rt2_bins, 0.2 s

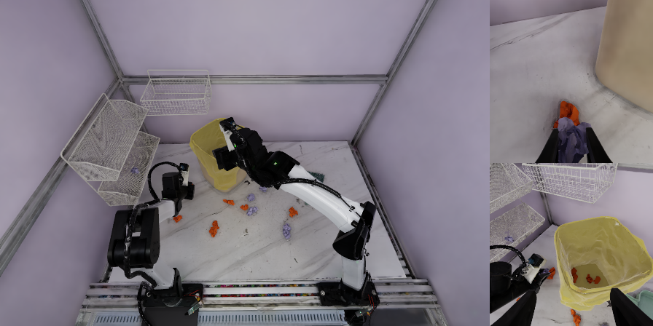R 375 121 360, 74 52 -43, 55 -83 -5, 73. L 422 310 74, 78 -7 -62, -15 -99 -8, 22. Camera -127 61 904, 63 -1 -78, -1 -100 0

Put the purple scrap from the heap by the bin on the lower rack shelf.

0 113 131 111 121 141 120 55 121 138 138 151 142 116 246
